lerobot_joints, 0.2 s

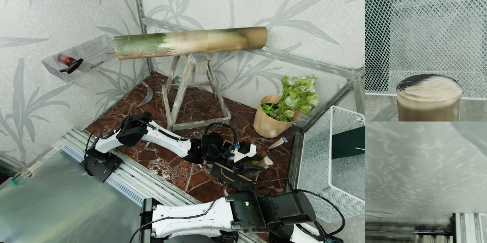R joints -56 32 44 -49 21 25, 67 -509 231, 12 -80 -58, -99 -5 -14, 46. L joints -69 140 108 39 5 5, 225 -357 249, 23 -97 11, -97 -24 -9, 34. Camera -117 -236 782, 54 32 -78, 51 -86 0
{"right_j1.pos": -56.1, "right_j2.pos": 32.2, "right_j3.pos": 43.6, "right_j4.pos": -49.2, "right_j5.pos": 21.0, "right_j6.pos": 24.6, "right_grip.pos": 49, "left_j1.pos": -69.0, "left_j2.pos": 139.6, "left_j3.pos": 108.2, "left_j4.pos": 38.9, "left_j5.pos": 5.0, "left_j6.pos": 4.8, "left_grip.pos": 36}

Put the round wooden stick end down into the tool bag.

{"right_j1.pos": -56.1, "right_j2.pos": 32.2, "right_j3.pos": 43.6, "right_j4.pos": -49.2, "right_j5.pos": 21.0, "right_j6.pos": 24.6, "right_grip.pos": 50, "left_j1.pos": -69.5, "left_j2.pos": 141.3, "left_j3.pos": 106.2, "left_j4.pos": 40.6, "left_j5.pos": 4.0, "left_j6.pos": 4.5, "left_grip.pos": 0}
